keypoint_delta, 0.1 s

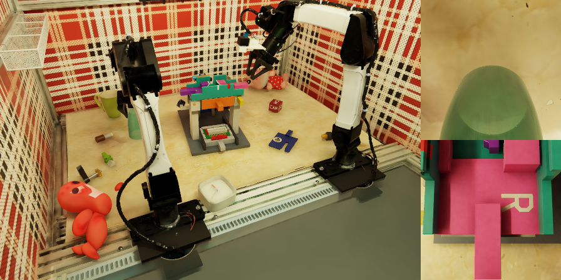R 145 392 963, -54 83 -14, -26 0 97, 34. L -278 534 927, -7 97 24, 98 2 19, 59. Camera 640, 0 58 82, 100 0 0

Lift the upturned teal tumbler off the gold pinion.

R500500500500500500500500500 L499512502496499501505499503
